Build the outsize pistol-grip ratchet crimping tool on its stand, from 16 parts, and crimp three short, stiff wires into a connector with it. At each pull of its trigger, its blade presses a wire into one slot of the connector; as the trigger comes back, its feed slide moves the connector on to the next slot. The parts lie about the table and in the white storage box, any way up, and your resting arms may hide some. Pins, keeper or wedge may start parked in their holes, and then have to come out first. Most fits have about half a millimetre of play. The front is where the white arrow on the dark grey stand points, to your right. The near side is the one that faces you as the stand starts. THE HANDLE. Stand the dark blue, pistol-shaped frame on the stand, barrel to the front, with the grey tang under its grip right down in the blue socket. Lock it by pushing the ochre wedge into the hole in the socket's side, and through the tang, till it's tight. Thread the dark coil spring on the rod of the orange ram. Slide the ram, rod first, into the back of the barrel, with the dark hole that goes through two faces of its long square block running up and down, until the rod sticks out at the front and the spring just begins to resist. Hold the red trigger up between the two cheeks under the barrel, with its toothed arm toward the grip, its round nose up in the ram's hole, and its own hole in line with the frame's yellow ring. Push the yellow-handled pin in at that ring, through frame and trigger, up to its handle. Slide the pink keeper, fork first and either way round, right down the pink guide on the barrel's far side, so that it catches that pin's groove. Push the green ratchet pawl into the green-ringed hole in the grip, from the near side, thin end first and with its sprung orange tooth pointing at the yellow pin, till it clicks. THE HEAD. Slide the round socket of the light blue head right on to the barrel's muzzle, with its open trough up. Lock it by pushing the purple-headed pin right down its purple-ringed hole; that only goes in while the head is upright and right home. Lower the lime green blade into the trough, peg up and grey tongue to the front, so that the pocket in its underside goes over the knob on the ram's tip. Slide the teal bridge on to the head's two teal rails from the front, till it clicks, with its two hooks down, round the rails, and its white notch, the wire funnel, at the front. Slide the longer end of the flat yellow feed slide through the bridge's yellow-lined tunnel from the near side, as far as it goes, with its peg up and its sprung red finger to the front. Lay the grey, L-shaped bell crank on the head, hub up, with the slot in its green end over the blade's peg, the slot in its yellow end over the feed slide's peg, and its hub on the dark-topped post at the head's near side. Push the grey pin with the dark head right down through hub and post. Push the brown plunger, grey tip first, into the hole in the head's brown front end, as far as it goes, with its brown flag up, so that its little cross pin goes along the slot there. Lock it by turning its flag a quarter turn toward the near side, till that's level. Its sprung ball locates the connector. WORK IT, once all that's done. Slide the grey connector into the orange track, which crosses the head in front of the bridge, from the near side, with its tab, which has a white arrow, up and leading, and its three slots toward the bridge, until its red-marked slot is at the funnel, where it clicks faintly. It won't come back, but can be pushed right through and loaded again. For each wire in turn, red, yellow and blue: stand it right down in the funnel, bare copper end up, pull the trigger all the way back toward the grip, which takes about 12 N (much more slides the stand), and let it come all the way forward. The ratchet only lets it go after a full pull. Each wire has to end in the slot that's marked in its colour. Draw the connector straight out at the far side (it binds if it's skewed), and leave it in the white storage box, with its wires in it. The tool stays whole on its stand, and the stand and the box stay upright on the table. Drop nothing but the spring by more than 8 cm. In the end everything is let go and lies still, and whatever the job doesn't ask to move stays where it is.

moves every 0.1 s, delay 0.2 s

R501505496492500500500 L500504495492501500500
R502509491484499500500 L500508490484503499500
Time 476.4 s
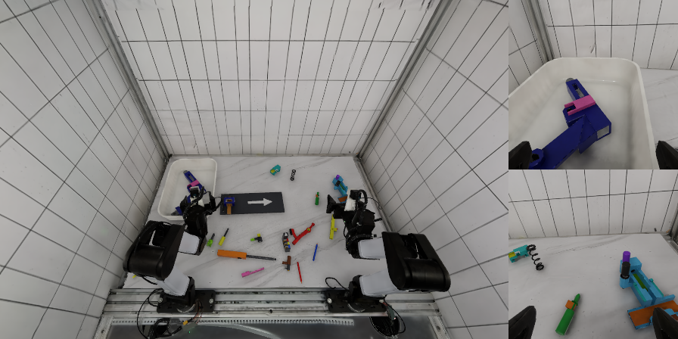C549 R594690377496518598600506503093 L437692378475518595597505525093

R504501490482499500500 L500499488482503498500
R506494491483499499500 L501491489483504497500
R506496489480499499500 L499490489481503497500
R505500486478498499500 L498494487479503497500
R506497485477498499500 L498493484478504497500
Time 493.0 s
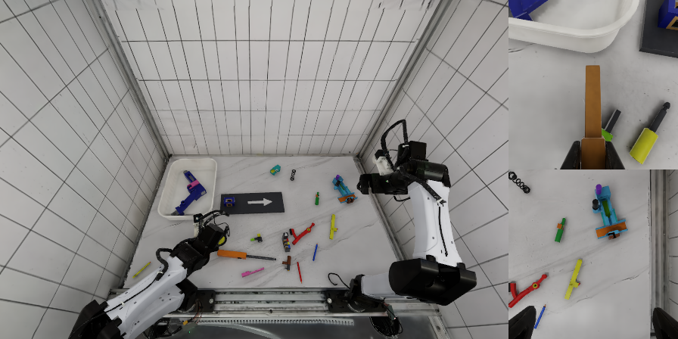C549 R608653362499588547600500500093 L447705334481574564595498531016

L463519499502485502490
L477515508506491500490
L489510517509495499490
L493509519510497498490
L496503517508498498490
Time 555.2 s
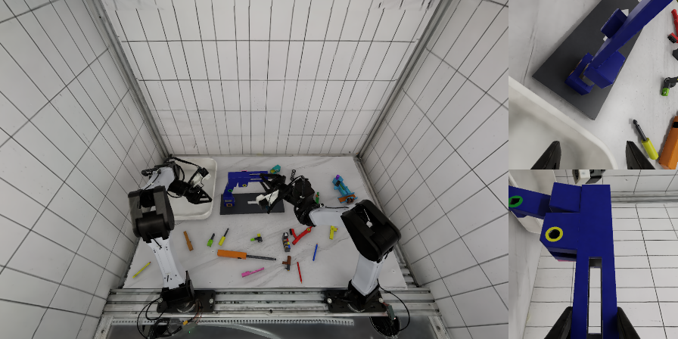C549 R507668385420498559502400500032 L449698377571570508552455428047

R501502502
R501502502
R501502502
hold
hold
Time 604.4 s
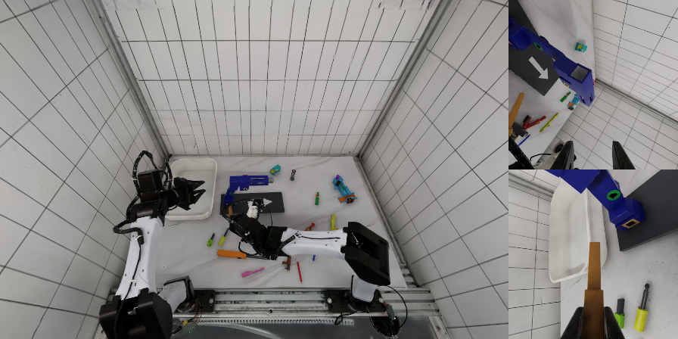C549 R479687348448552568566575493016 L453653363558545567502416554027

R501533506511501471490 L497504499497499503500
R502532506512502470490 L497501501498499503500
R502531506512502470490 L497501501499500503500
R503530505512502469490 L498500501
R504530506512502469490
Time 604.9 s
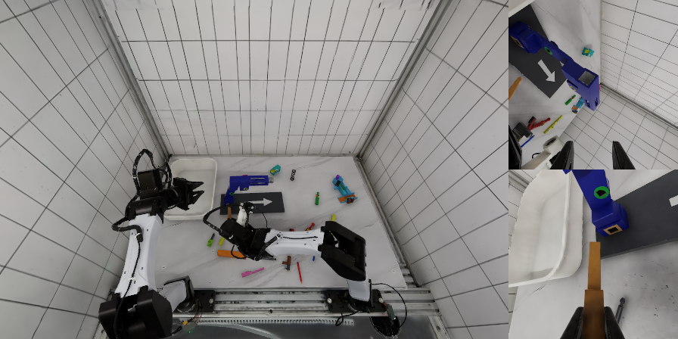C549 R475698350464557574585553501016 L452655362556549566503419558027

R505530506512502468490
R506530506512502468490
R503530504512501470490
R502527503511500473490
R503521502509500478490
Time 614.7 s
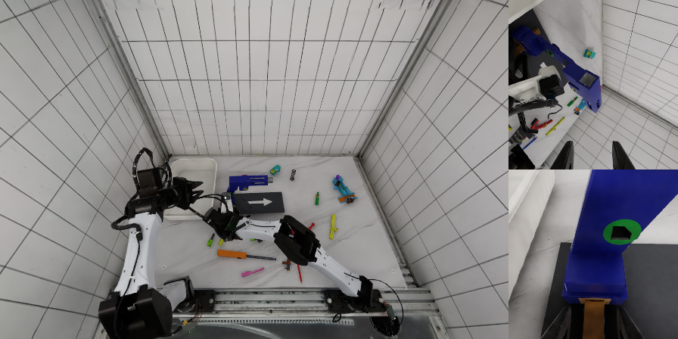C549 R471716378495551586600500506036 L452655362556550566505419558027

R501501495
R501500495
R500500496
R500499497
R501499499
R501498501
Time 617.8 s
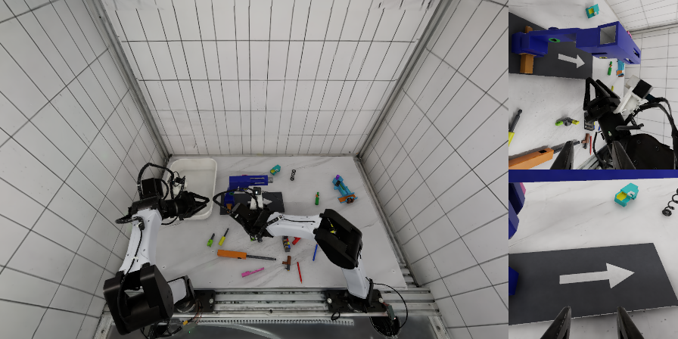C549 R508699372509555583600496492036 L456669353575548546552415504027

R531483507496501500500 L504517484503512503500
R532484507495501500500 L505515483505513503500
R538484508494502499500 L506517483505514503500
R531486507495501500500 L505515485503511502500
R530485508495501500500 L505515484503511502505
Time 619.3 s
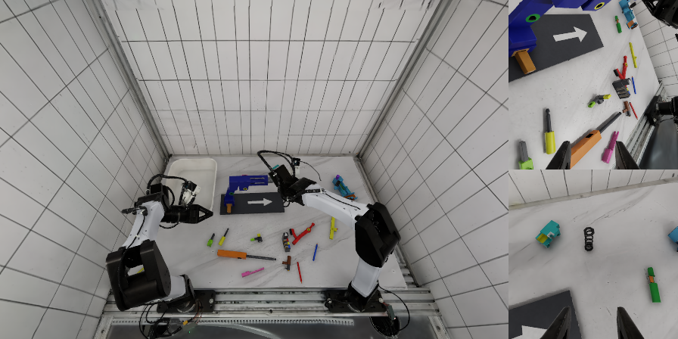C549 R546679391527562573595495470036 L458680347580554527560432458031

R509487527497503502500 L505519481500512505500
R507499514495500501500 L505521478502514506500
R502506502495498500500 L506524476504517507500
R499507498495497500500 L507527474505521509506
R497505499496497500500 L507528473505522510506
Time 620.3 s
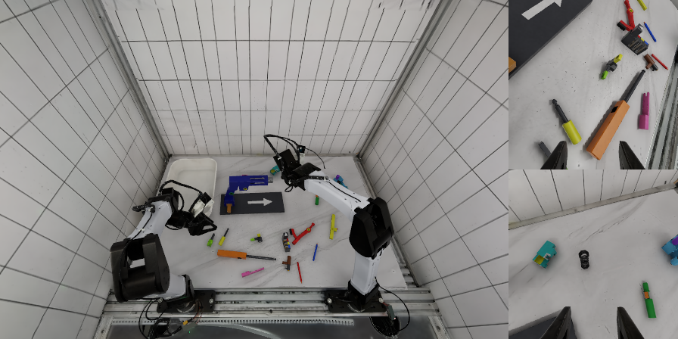C549 R548674399528565571594496467036 L462693340574567508546459421037

L503528476509523511500
L502527476509523511500
R501498501 L502526477509523511500
R501499501 L502525477510523512500
L501524477511523512500
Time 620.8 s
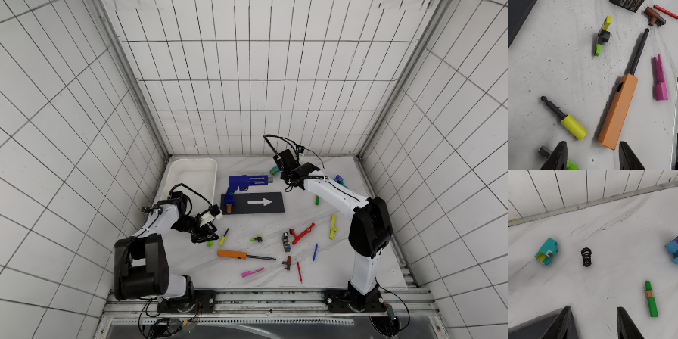C549 R547675399527565571594496467036 L464701335567574500528475407037

L500522477511521512500
L499520480509519511500
L499517482507516509500
L499515482504513507500
L499513481502510506500
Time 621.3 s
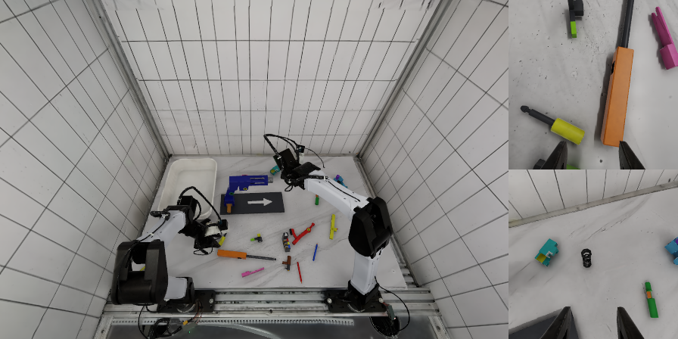C549 R547674399527565571594497467036 L466707331557582497505493400037

L499511480500509505500
L500511480500508505500
L500511480499508504500
L499510480498507504500
L498507483497504503500
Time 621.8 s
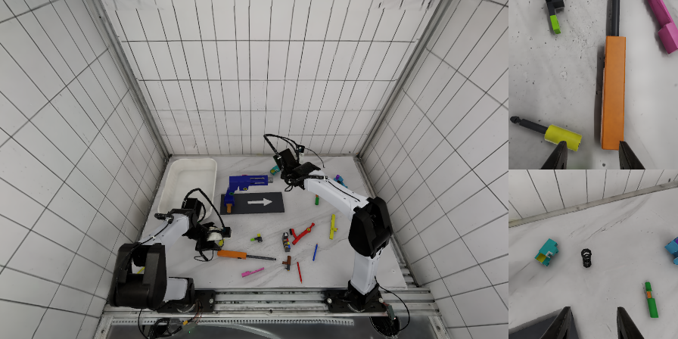C549 R547674399527565571594497467036 L467710329553585497495499400037

L497506484497503503500
L497505484496502502500
L497505484496502502500
L497505484495502502500
L498504485496501502500
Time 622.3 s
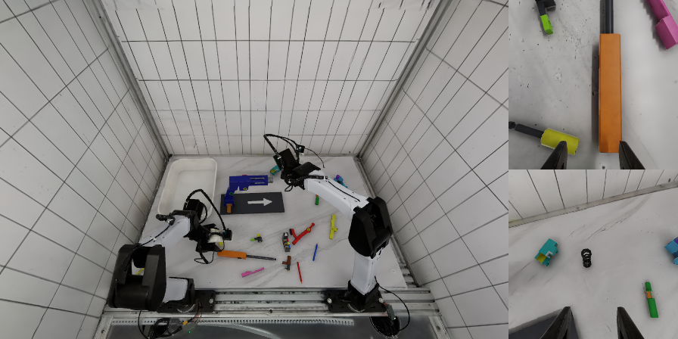C549 R547674399527565571594497467036 L467711328551586497492501400037

L498502489496501501500
L499501492
L499500496
hold
hold
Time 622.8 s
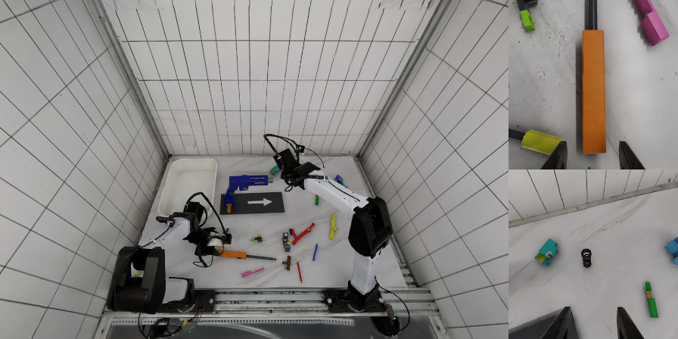C549 R547674399527565571594497467036 L466712325550586493490497401037

hold
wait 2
L502511506502499500500
L504522510504498500500
L505529505502499500500
L506528502501499500500
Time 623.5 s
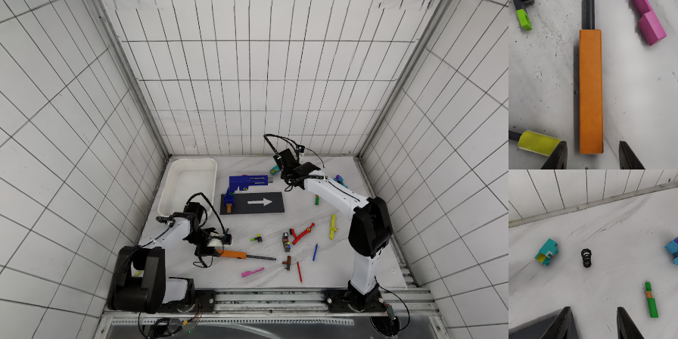C549 R547674399527565571594497467036 L466714324550586493490497401037

L505518504
L503509507503498500500
L502503507502498500500
L501502506
L501502504
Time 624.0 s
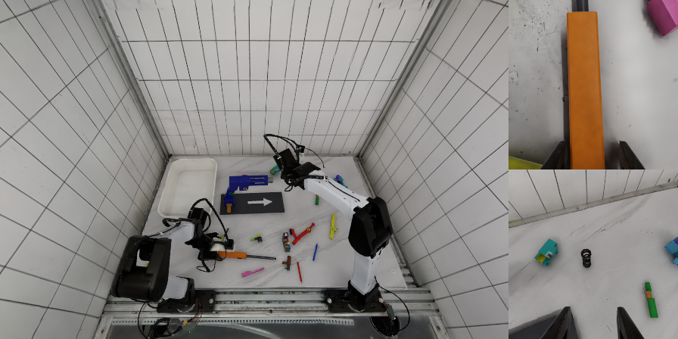C549 R547674399527565571594496467036 L468721324550586492489497401037

L501502504501498500464
L501501503501499500464
L500501502500499500479
L500501501500499500479
L500501501500499500479
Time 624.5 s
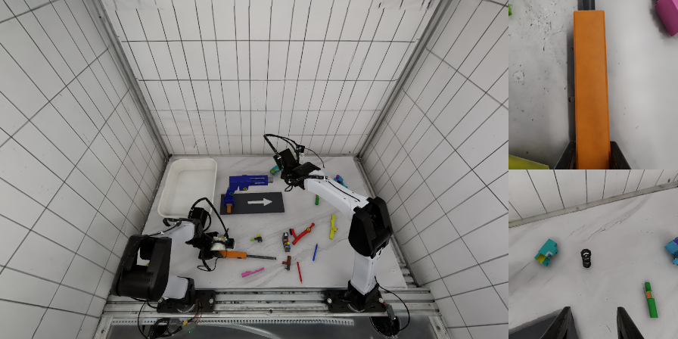C549 R547674399527565571594496467036 L468721324550586493490498401022

L500485500
L500470500
L500471500
L501477501
L501489496
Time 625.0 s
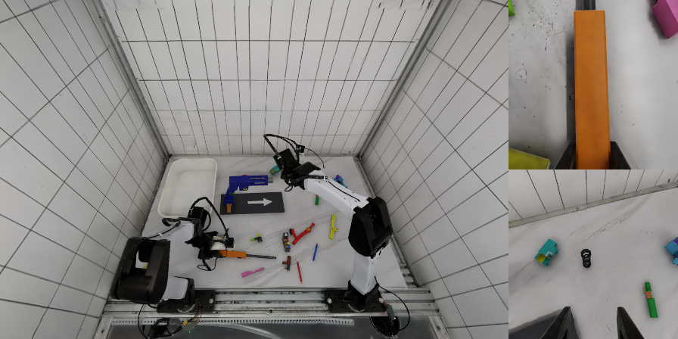C549 R547674399527565571594496467036 L468717325549587495492499400022

L501493495
L501493498
L501493499
L502493501
L502494502
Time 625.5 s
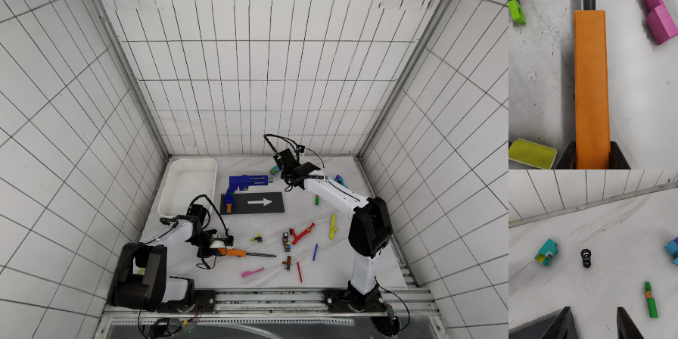C549 R547674399527565571594496467036 L467715324549587492492496400022

L502495502
L502497501
L502498501
hold
hold
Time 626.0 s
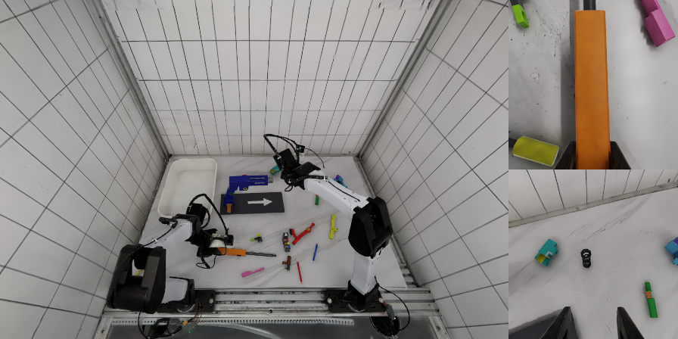C549 R547674399527565571594496467036 L467714324549587493492497400022

hold
R498507507497492500500
R496513514494484500500
R497522521490477501500
R494526525488473502500
R492528527488470503505
R489526527488469504505
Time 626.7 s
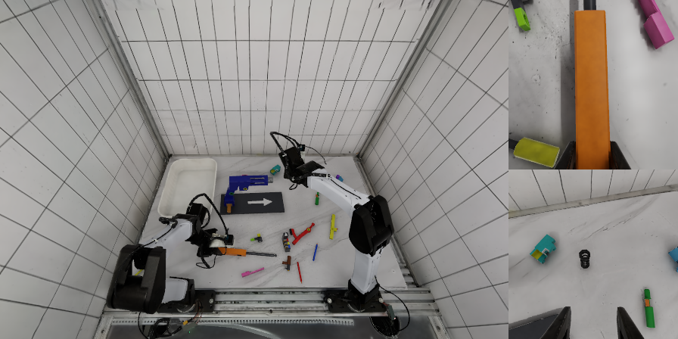C549 R551680404520570568598492479036 L468714324550586493492497400022

R487519528490469505506
R485513528491470506500
R486511524492471506500
R487511518491473505500
R488510511492477504500
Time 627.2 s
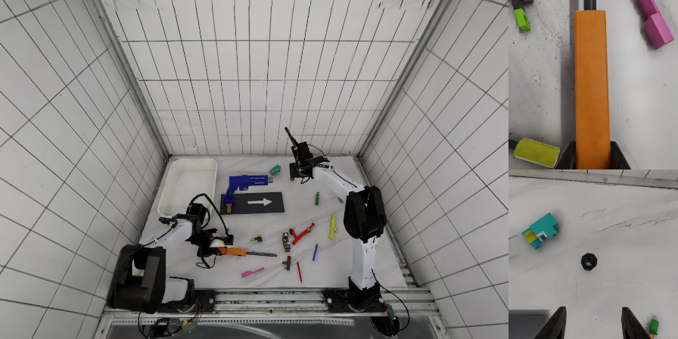C549 R554692415500581558599493509044 L468714324550586493492497400022

R488506509494482504500
R489503507496486504500
R490500507497489504500
R491498507498491504500
R493498507498492504500
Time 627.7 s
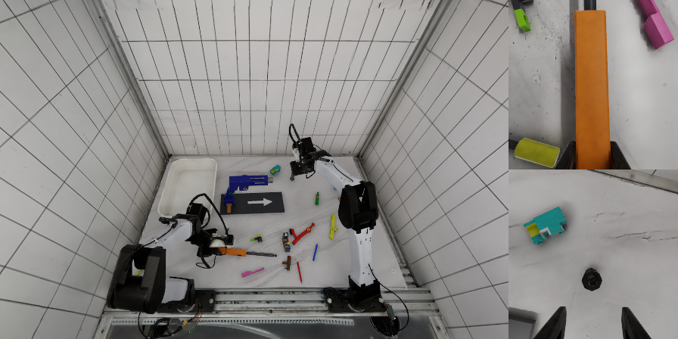C549 R554697421490586550596495527044 L468714324550586493491497400022

R493498507498493504500
R493499507498493504500
R493499505499494504500
R492498502499495504500
R492496500499496504500
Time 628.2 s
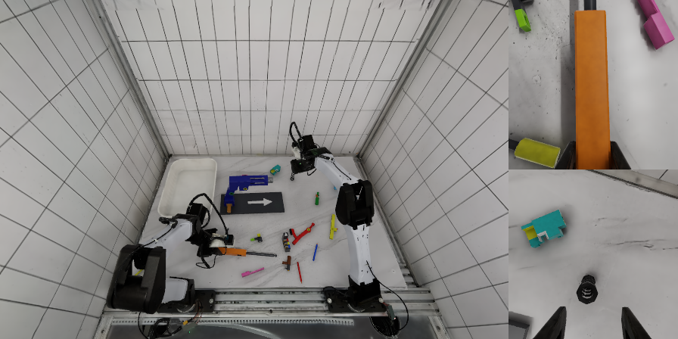C549 R555699424488587548595496531044 L468714325550586493491497400022

R491494501500496504500
R491494502500496504500
R491495501501496504500
R493496501501497504500
R495497500500498503500
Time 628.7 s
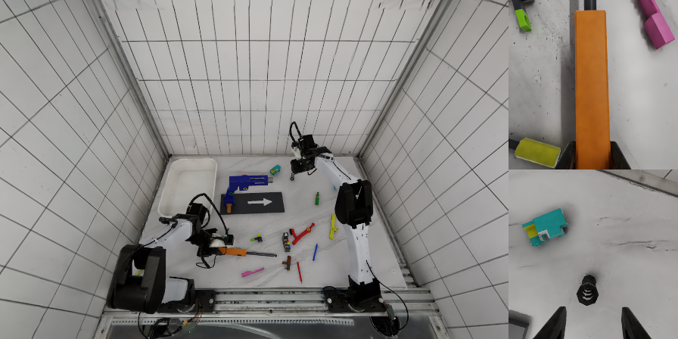C549 R554698424486587547594498533044 L468714325550586493491497400022

R497497501
R499497501
R500498501
hold
hold
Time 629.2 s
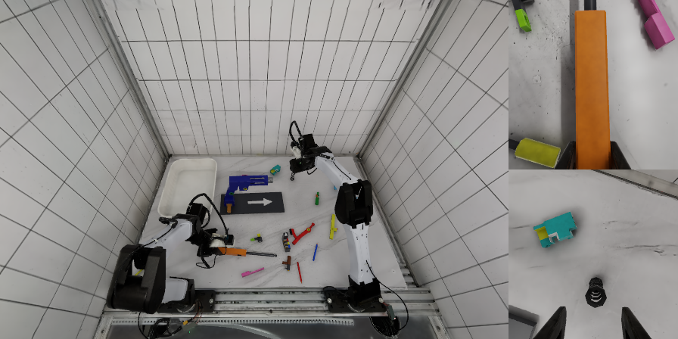C549 R552698424482587547594500535044 L468714325550586493491497400022

R499499500501492499500
R498500498500484499500
R499500498500479499500
R499501497500477499500
R500503498499479499500
R500505498498482499500
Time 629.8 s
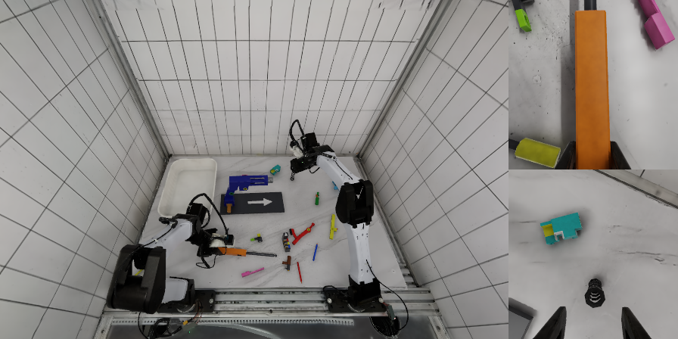C549 R553696424476586545587499549044 L468714325550586493491497400022

R499505498498487500500
R498506495497492500500
R497506493497495500500
R496505494498497500500
R497504495
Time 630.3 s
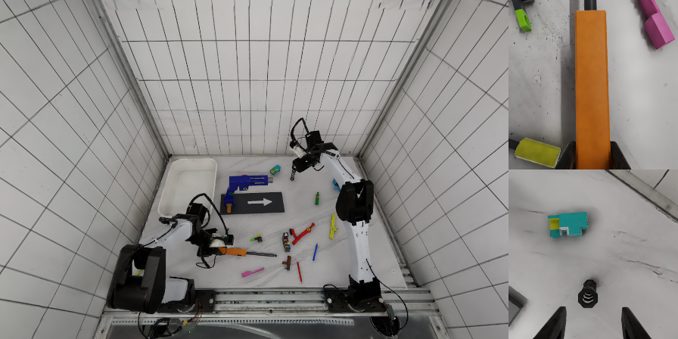C549 R554697425470586541579498561044 L468714325550586493491497400022

R497504496
R497504496
R498504496
R499504497
R500504497
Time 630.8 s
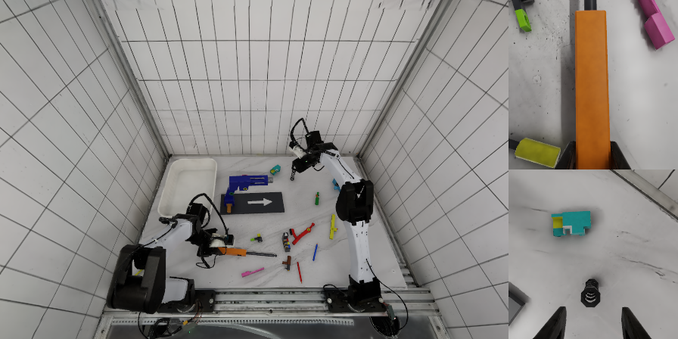C549 R554697425469586541579499562044 L468714325550586493491497400022

R500503498
hold
hold
hold
R496508503
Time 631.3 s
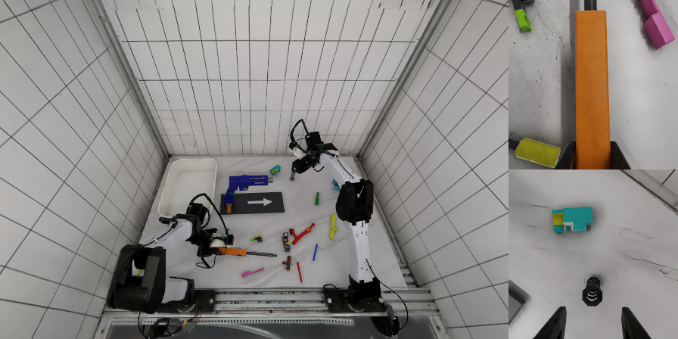C549 R554698424469587539578500562044 L468714325550586493491497400022

R493517507502500500500
R493526507501500500500
R492530506
R493523505
R494511505
R495501507
R496498507
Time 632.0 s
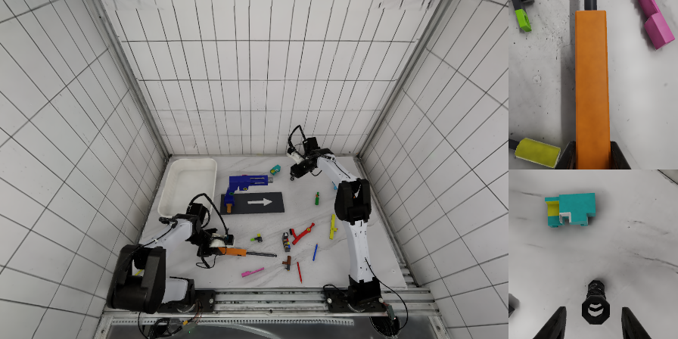C549 R553707424470588537578501563044 L468714325550586493491497400022

R497499505
R497499504501500500460
R497500504501500500460
R497500504501500500478
R497500503501500500480
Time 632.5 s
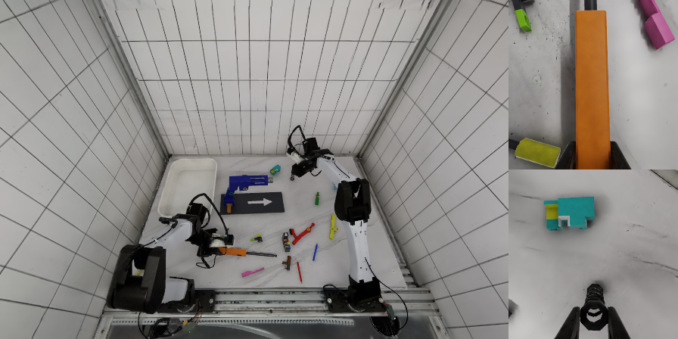C549 R552707425469587539578500563020 L468714325550586493491497400022

R498500503501501500480
R499500502500501500480
R500485501
R501470500
R502471498
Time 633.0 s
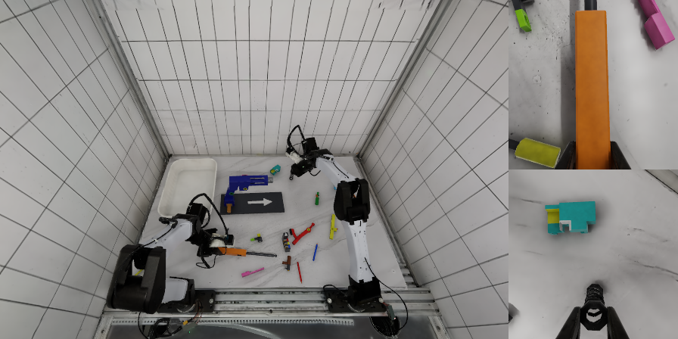C549 R551707426469586539578500563020 L468714325550586493491497400022

R503480496
R504495492497500499490
R504499492497500499490
R503497495
R503497496
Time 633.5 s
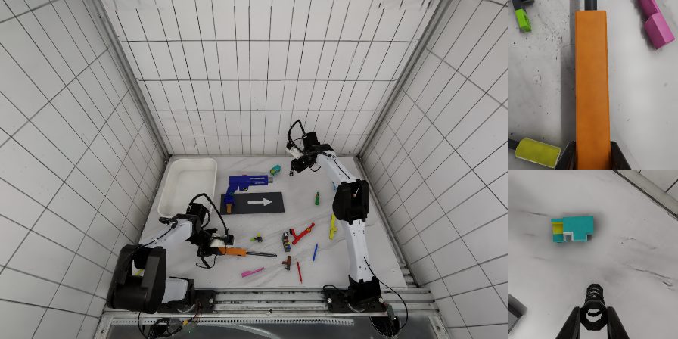C549 R551700426469586540578499562020 L468714325550586493491497400022

R503496497
R503496498
R502495499
R502495499
R502495500
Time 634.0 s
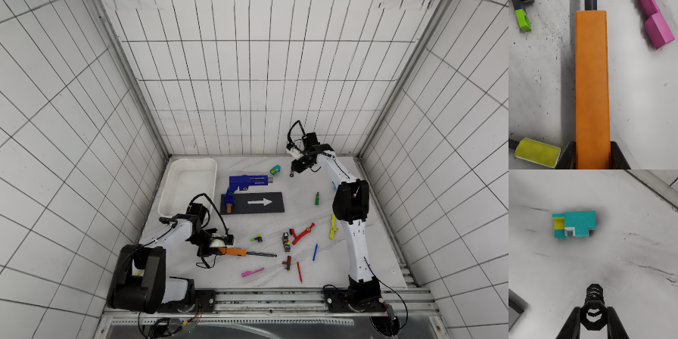C549 R551701425469587538578500562020 L468714325550586493491497400022

R502495500
R501494500
R500494500
R500494500
R500493501
R500494501
R500496501
R500498501
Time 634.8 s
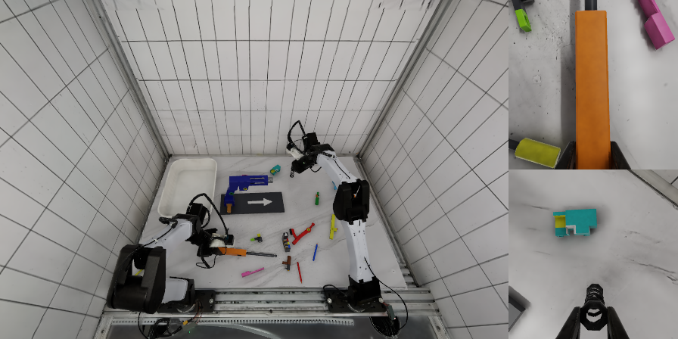C549 R551700425469587538578500562020 L468714325550586493491497400022

hold
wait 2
R485487504505497506490 L492489508508500497490
R470474506510493512490 L485477516516501493490
R457460504515489517490 L478465525522499490490
R445450501517486520490 L478458529526499488490
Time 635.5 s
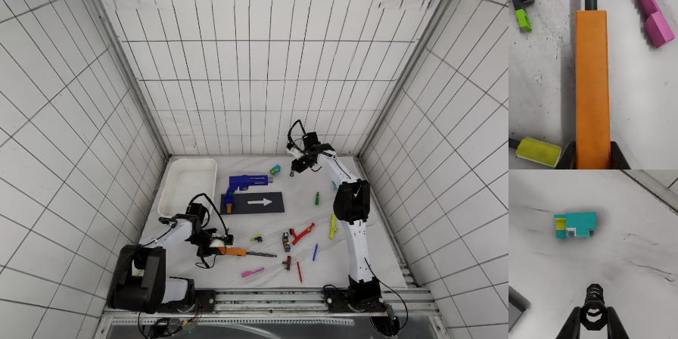C549 R550698426467585541577500563020 L466712326551586498492502400022

R439445496518484522490 L479457529526499488490
R439444493518483522490 L480458527526499488490
R444446487517482522490 L480456527526498487490
R447446484516482522490 L479454529526497486490
R450445479516481522490 L479452530525495485490
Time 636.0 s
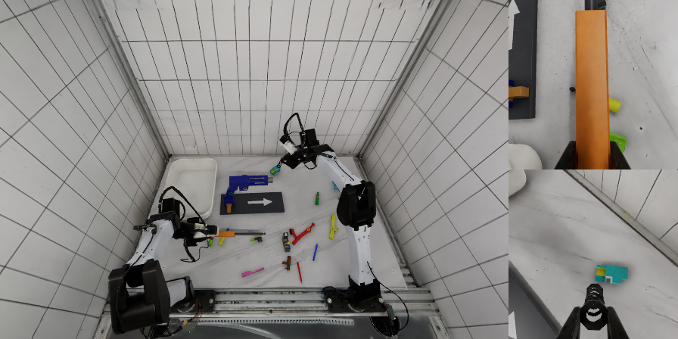C549 R532680423442566548565501576020 L454698339560575528502534406022

R451444475516480521490 L478451531525494483490
R453443469516479520490 L478453531525494484490
R455443465516478520490 L476453532526495485490
R462449464515480518490 L478456529526497489490
R468455465513481516490 L480460526525499492490
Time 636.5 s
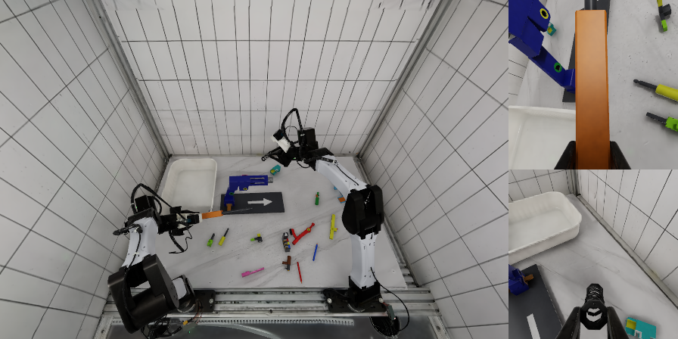C549 R516661413420542543546498589020 L443683351565553554520557420022

R474461468512483514490 L483465522524500495490
R477465467511483513490 L483467521523500496490
R478468464510483512490 L482467521523500497490
R479469464510483511490 L482468520521500498490
R481469461510483510490 L482469518518499496490
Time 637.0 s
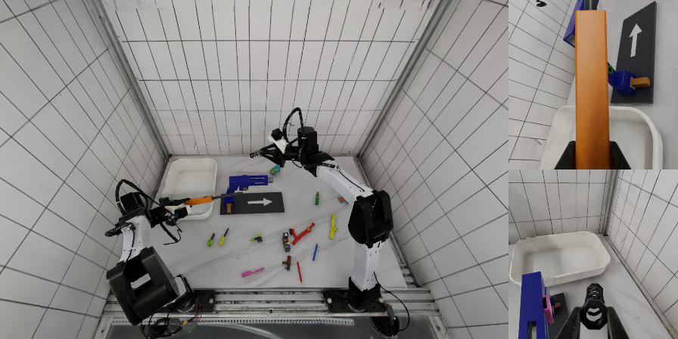C549 R506646399407521529527488595020 L435671360567531568525576440022

R484469459511483510490 L482469517516498495490
R486473461510484509490 L483472514513497494490
R488475459510483509490 L486477511511498494490
R489477458510483509490 L489482508509498494490
R491481460509484508490 L490486507507498495490
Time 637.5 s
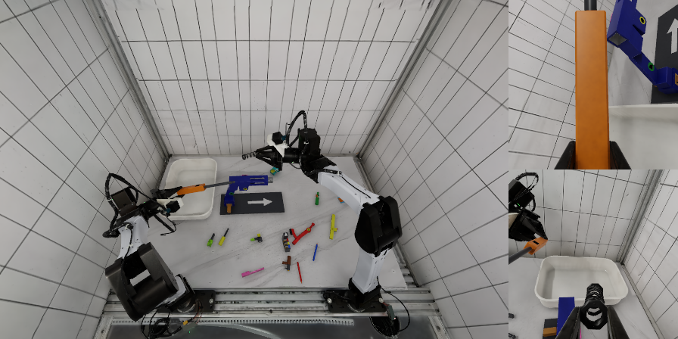C549 R502635386402509515513478597020 L430663366566518573529584454022

R492481461509485507490 L491490505506498496490
R494483464508486506490 L491493504505498497490
R495487468507488505490 L492497502504498497490
R496491473505490504490 L493498501503498498490
R496497482503493502490 L494498500502498498490
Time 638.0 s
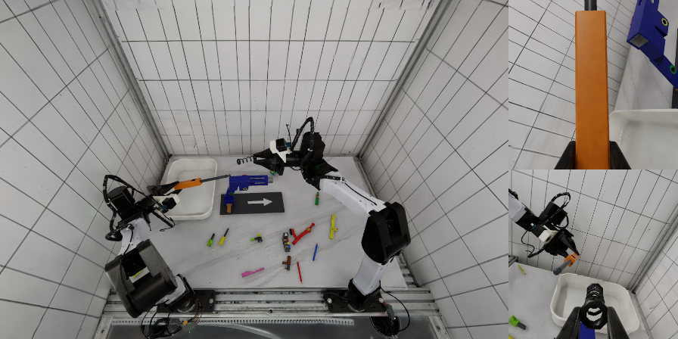C549 R500627371400499498499465594020 L428660368566509574533585460022

R493502487501494501490 L495499500
R491505490500495501490 L495501499
R489507490499495500490 L495502499
R489508491498496500490 L496502499
R490507492498496500490 L497501500
